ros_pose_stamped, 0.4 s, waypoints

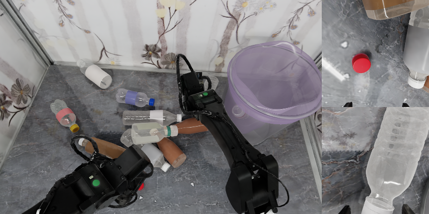R 569 -119 41, 50 -20 -84, -4 -98 21, 51. L 250 80 103, 22 -20 -96, 82 -49 29, 45. Camera 149 -9 751, 49 5 -87, 9 -100 -1
right_pose: {position: {x: 0.5693, y: -0.1189, z: 0.0408}, orientation: {x: 0.959, y: 0.009, z: 0.261, w: 0.108}}
right_gripper: {position: 0.0507}
left_pose: {position: {x: 0.2497, y: 0.0795, z: 0.1027}, orientation: {x: 0.863, y: 0.483, z: 0.048, w: 0.141}}
left_gripper: {position: 0.0452}

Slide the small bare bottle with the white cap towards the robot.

right_pose: {position: {x: 0.5700, y: -0.1195, z: 0.0288}, orientation: {x: 0.962, y: 0.011, z: 0.253, w: 0.107}}
right_gripper: {position: 0.0497}
left_pose: {position: {x: 0.2498, y: 0.0795, z: 0.1028}, orientation: {x: 0.863, y: 0.483, z: 0.048, w: 0.141}}
left_gripper: {position: 0.0455}
